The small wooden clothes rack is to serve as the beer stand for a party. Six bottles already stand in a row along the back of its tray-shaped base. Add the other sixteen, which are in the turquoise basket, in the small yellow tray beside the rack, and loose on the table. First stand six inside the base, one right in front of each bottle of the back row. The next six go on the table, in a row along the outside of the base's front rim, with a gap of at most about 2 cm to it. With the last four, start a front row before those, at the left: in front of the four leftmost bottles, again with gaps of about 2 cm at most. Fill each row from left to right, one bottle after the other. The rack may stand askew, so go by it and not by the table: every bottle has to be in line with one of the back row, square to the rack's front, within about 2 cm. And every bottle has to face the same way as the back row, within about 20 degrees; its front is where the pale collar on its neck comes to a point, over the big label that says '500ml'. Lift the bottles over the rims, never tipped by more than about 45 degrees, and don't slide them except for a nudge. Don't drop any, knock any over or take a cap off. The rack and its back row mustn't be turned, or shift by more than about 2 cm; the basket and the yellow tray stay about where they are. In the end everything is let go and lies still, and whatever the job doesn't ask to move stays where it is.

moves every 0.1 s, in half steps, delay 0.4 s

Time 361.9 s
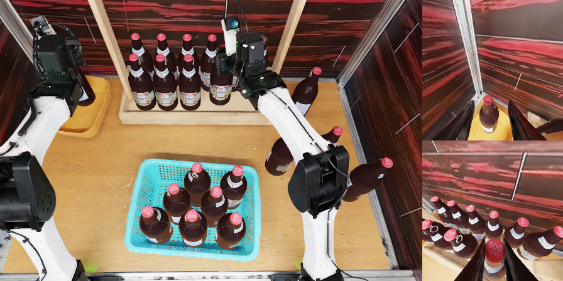C562 R513647407467537587593499536029 L393641404451518585587498550055

R497474500 L492582516480502497500
R497486500 L492580516480502497500
R499494498 L497578517480502497500
L502578516480502497500
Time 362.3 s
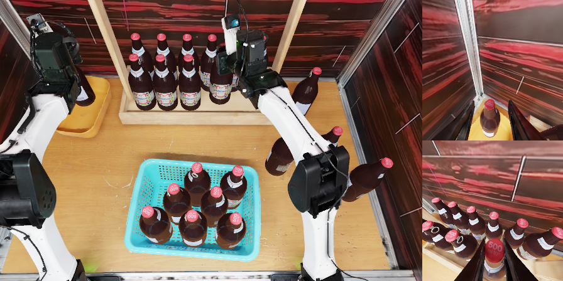C562 R513645407467537587593499536029 L391641405450517585586497551055

L505580514480504497500
L505580514480504497500
L505580514480504497500
L504574512483504497500
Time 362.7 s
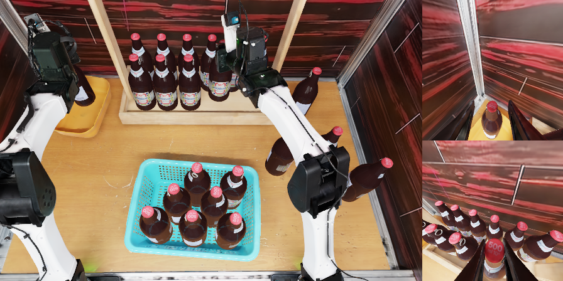C562 R512643407467535588593499536029 L389641405449517584585497552055

L504550505488502497500
L503520500
hold
hold
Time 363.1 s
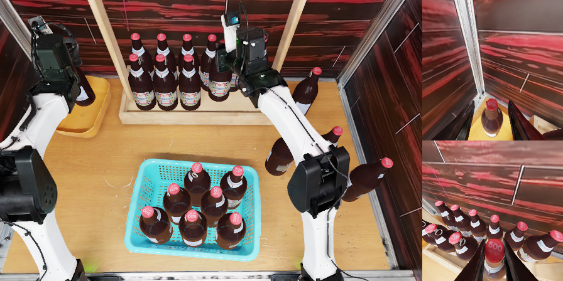C562 R512643407467535588593499536029 L389647407449521584585500552055

hold
hold
R493506498 L497502502
R485516496 L494508505
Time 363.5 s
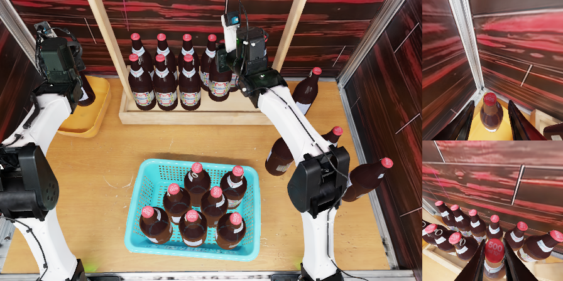C562 R512643407467535588593499536029 L390652407451525583586501551055

R480530497 L490516510
R477544499 L486522515
R477554502 L485530521
R482554506 L485528523
R487550510 L486520525
R490550513 L485508526507500502500
R492554513 L486500528510500503500
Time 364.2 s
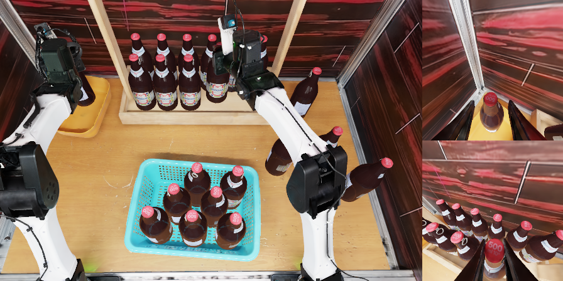C562 R510645407466535587593498537029 L389653408451526583586501551055

R494560512 L487496527510500503500
R497564510 L488496524510500503500
R496562508 L490496520508500504500
R496556508 L490492517507500502493
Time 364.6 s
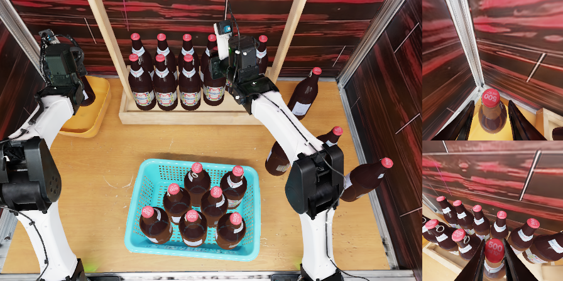C562 R507649406465535587593498538029 L387661410451529582586502551055

R496550508 L492488516507500502493
R498542507 L493484515507500502482
R496536505 L494484512507500502486
R496534505 L496486511505500504492
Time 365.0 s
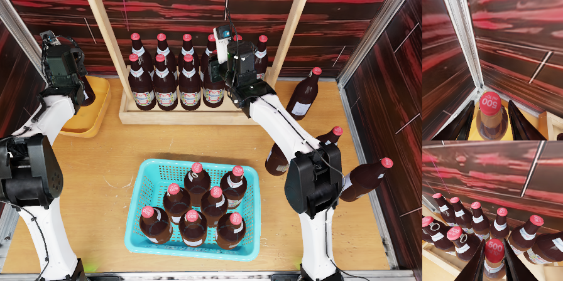C562 R507653407466534587593498537029 L386664413451528582586501551054

R496534505 L496488508505500504500
R496534505 L496486508505500504500
R498536504 L496486508505500504500
R498534504 L496488508505500504486
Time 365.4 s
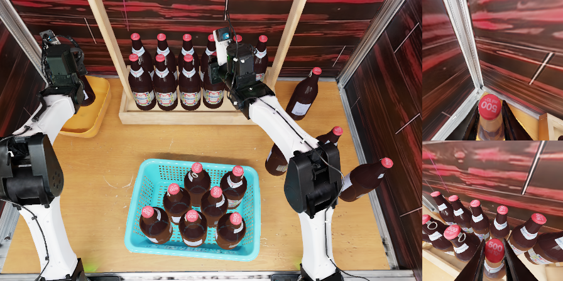C562 R507655407466534588593498537029 L385664413451528582586501551035

R498526504 L496492505502500503486
R498508504 L497494502501500502492
R500506503 L498494501501500502492
R500506503 L498496501501500502492
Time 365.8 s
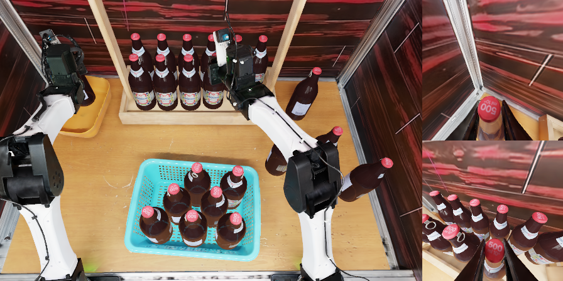C562 R507656407466534588593498537029 L385663414451527583586500551035

R500504503 L497464502511500502472
R500506503 L496434505521500505490
R500504503 L496420505525498504490
R500504500 L496420505525498504490
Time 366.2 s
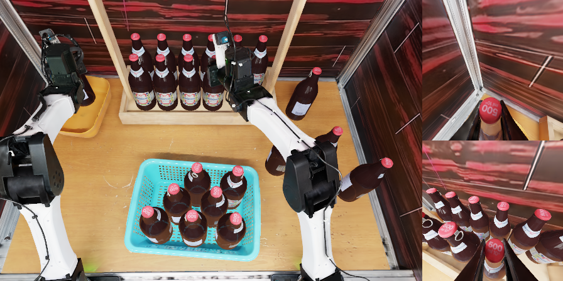C562 R507658407467535588593498536029 L385663414450526583586500551029

R500504500 L496420505525498504490
R500506500 L496420505525498504490
R500504500 L496422505525498504490
R500506500 L496422505525498504490
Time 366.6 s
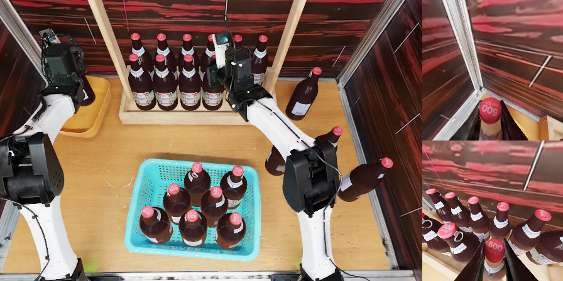C562 R507658407467534588593498536029 L385663414451526583586501551029

R500504500 L496420505525498504490
R500504500 L496422505525498504490
R500504500 L495422504524498502490
R500504500 L495424504524498502490
R500504500 L495426504524498502490
R500504500 L495426504524498502490
R500504500 L498428504524498502490
R500504500 L502430503517504503490
R500504500 L506436501510512500490
L508426497506518501490
L511420494504520499490
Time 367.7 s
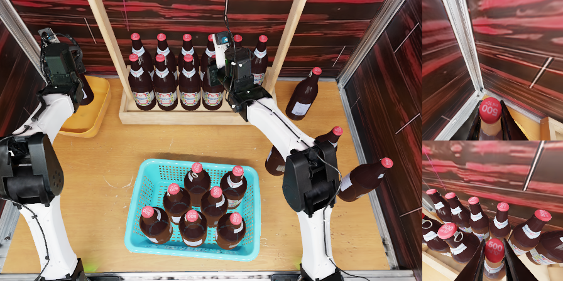C562 R507658408467534588593498536029 L384662415450525583586501551029

L513412490503520500490
L516408488506520501490
L518404484507520500490
L520402480508518501490
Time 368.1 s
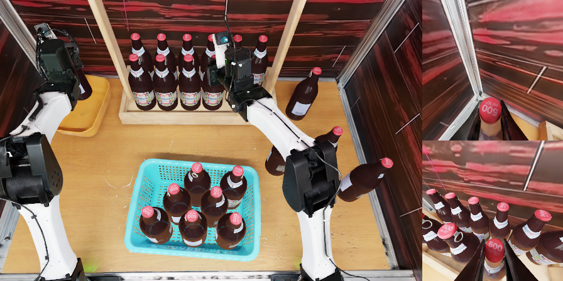C562 R507658408467534588593498536029 L384658416453522585587500549029

L520404480508516501490
L520406480508516501490
L519408481510514500490
L519412481510514500490
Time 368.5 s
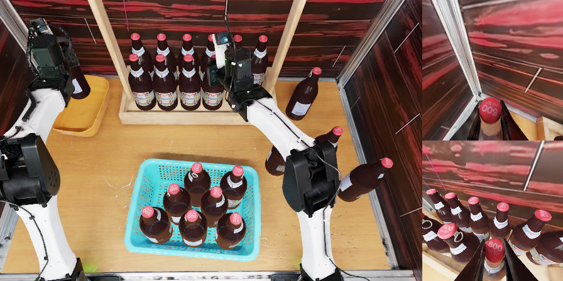C562 R507658408467534588593498536029 L384655416458525587590501543029

L516422478507514500490
L517428475502514499490
L517432475504512499490
L516432478504510499490
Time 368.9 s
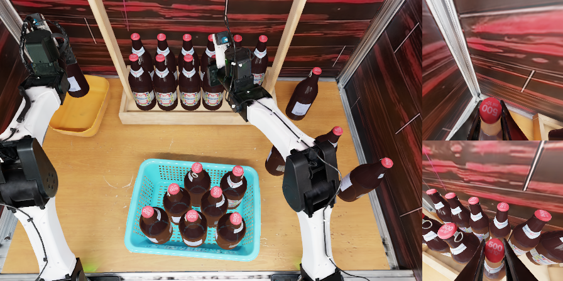C562 R507658408467534588593498536029 L384651416462525589592501539029

L516432481507508500490
L517432483510508500490
L514432482510506500490
L514432482510506500490
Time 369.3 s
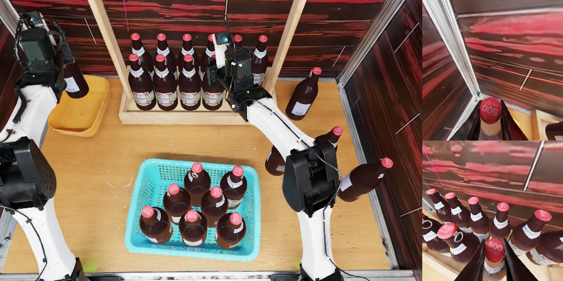C562 R507658408467534588593498536029 L385651415465528589593502536029

L513436483510506500490
L510448487510504500490
L506472495507502500490
hold
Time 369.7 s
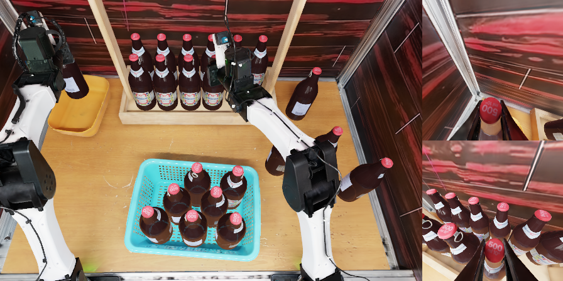C562 R507658408467534588593498536029 L385650415466529589594502535029

L500522507
L500528510
L500526510
R502502499497500500529 L502516503497504500490
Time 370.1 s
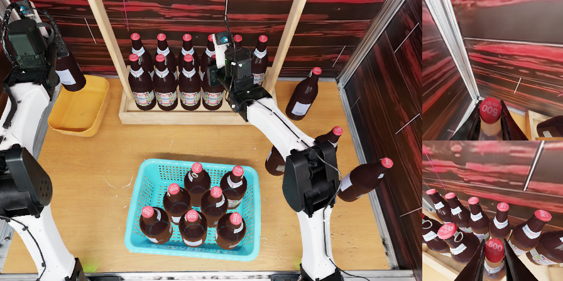C562 R507658408467534588593498536029 L387639412468524592594500533029

R502502499497500500529 L506504498497508500490
R502504499497500500525 L513490480497516500490
R504540492486500495500 L519476461496522501490
R507556482480500490500 L527472433496528501490
R509546478480500490500 L533462411500532503490
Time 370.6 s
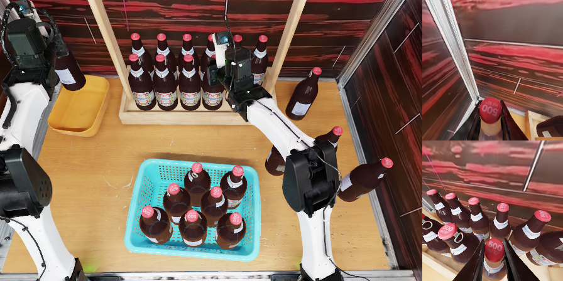C562 R507655408466531589593499536043 L387638412468523592595500533029

R511538477481500491500 L532456419504528502490
R513510468484500492500 L537460423505530504490
R516484458488500494500 L543472426507532502490
R516478458488500494500 L540490436504530502490
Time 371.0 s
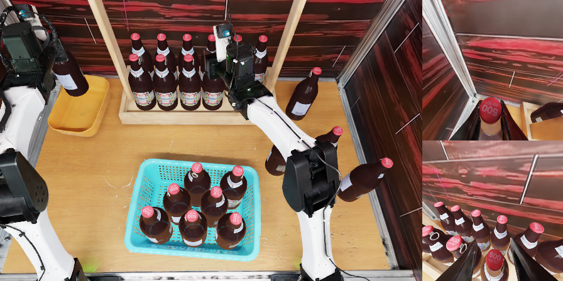C562 R506650409466525591593499536056 L389640409476527593597500525029

R517464453488500494500 L542502432501530502490
R518462447485500493500 L541504430501532502490
R516482451484498492500 L535502439503528500490
R525488447484498492500 L538500434503528500490
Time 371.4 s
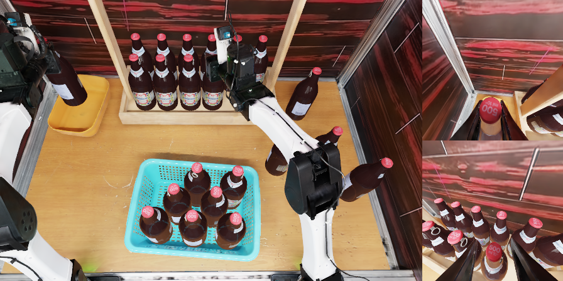C562 R507650407466528590593499536056 L394635394489527596599500511029

R534496442481498491500 L542500432503532500490
R532516452480498490500 L537504443502528499490
R542522446480496490500 L537510445500528497490
R559530442480496490500 L537518445499528498490
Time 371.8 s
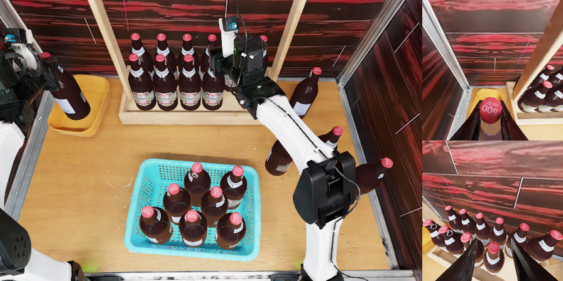C562 R509638401466525590593499536056 L398636383501529596600499499029

R566538441480496490500 L537528445496526498490
R570532441483496490500 L537532443495528496490
R568532437486494491500 L538530444495528496490
R562536439486494491500 L537534445492528496490
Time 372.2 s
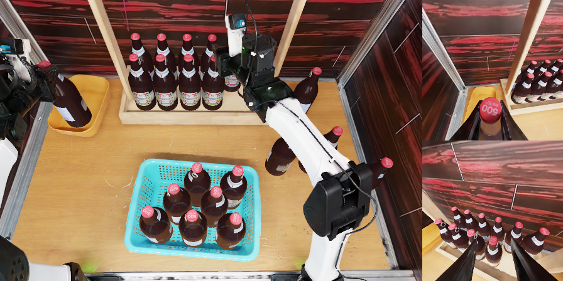C562 R513633395465527590593500537056 L402634374511527596599499489029

R566538441486492491500 L538540444491528494490
R566538441488492491500 L540546443488530494490
R558540444487492492500 L536552448487528492490
R558540444487492492500 L536560448486530491490
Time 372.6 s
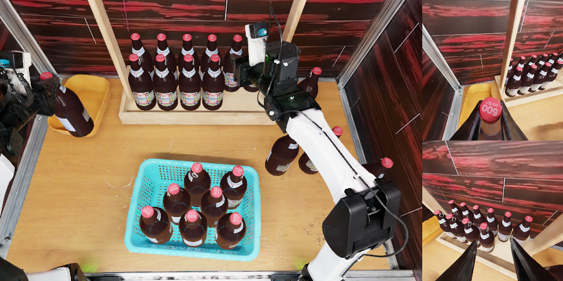C562 R525634387466531589593500536056 L406635365519526595598500480029

R558538444488490491500 L538566447486530491490
R549542449487492492500 L536566454486528491490
R552542446487492492500 L537570455484530489490
R554546442485490493500 L537572455484530489490
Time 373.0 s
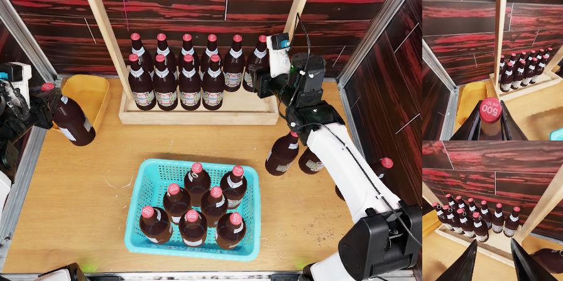C562 R537635380466533588593500536056 L409636358527525593596500472029

R544548448485490493500 L533568461484528489490
R550550446485490493500 L533570461486528488490
R550552443484490495500 L534568462487528490490
R533554451482490496500 L531562467489526488490
